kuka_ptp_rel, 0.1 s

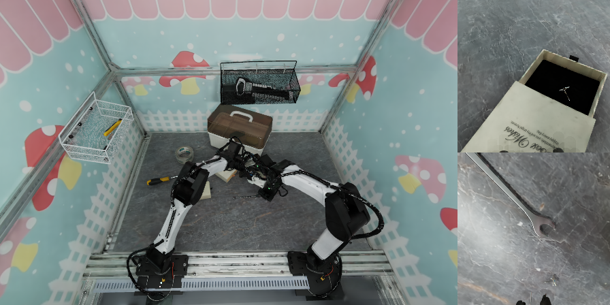R joints 32 96 68 -56 -2 -21, 267 -137 70, 6 7 -100, 78 -62 0, 6. L joints -33 141 105 -14 52 44, 411 -114 50, -9 -88 -48, -99 10 -1, 26. Camera -124 46 887, 62 -1 -78, -1 -100 1

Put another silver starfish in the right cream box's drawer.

R: PTP_REL {A1 -0.01, A2 0.00, A3 -0.08, A4 0.06, A5 0.00, A6 -0.01}
R: GRIP(1.9)
L: PTP_REL {A1 0.01, A2 0.04, A3 0.18, A4 -0.25, A5 0.07, A6 0.14}
L: GRIP(26.6)
